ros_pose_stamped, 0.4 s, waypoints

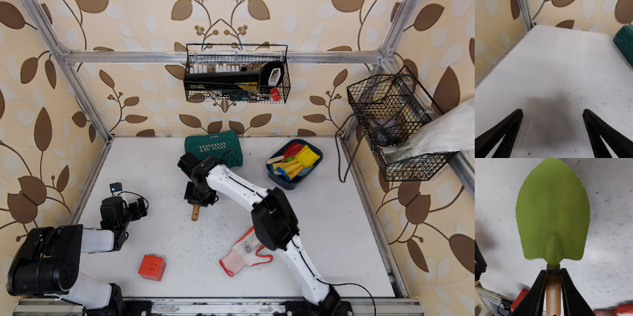R 341 88 73, 10 27 -96, -7 -96 -27, 21. L 357 351 47, 82 19 -54, 24 -97 2, 93. Camera -132 -63 889, 64 1 -76, 0 -100 -1
right_pose: {position: {x: 0.3409, y: 0.0878, z: 0.0735}, orientation: {x: -0.989, y: 0.042, z: -0.043, w: 0.137}}
right_gripper: {position: 0.0214}
left_pose: {position: {x: 0.3565, y: 0.3506, z: 0.0473}, orientation: {x: -0.870, y: -0.112, z: -0.477, w: 0.047}}
left_gripper: {position: 0.0932}

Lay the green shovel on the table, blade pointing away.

right_pose: {position: {x: 0.3303, y: 0.1093, z: 0.0343}, orientation: {x: -0.988, y: 0.040, z: -0.019, w: 0.148}}
right_gripper: {position: 0.0000}
left_pose: {position: {x: 0.3566, y: 0.3506, z: 0.0473}, orientation: {x: -0.870, y: -0.112, z: -0.477, w: 0.047}}
